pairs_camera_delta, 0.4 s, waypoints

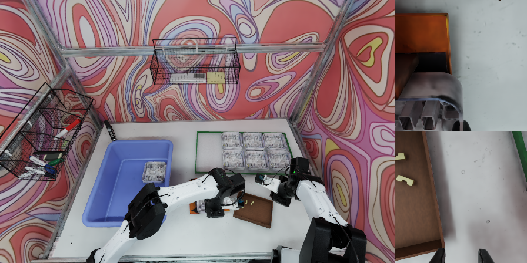R 313 254 835, -13 39 91, 45 -80 40, 27. L 55 325 825, -9 67 74, 7 74 -66, 2. Camera 873, -3 -66 -75

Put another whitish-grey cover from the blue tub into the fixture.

R: position x=+0 y=+0 z=+0 grip=+1 | L: position x=+1 y=-4 z=+3 rotation rx=+0.3 ry=+1.7 rz=-1.6 grip=-2
